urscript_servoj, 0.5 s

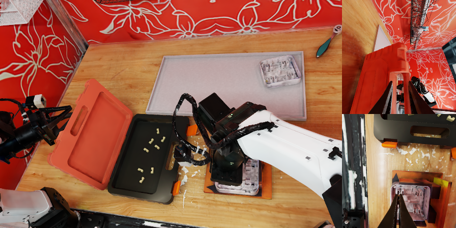R joints 45 79 48 -47 -14 -47, 157 -95 79, -3 32 -95, 100 4 -2, 5. L joints 44 70 36 -44 82 -3, 250 309 195, 70 -70 -13, -1 -19 98, 32. Camera -92 -191 705, 53 32 -79, 19 -95 -26
servoj([0.7837, 1.3802, 0.8372, -0.8243, -0.2442, -0.8198]) # right
rq_move(241) # right
servoj([0.7666, 1.2170, 0.6274, -0.7713, 1.4320, -0.0607]) # left
rq_move(168) # left

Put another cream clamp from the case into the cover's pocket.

servoj([0.5674, 1.1609, 0.6277, -0.8571, -0.2896, -1.0027]) # right
rq_move(255) # right
rq_move(167) # left
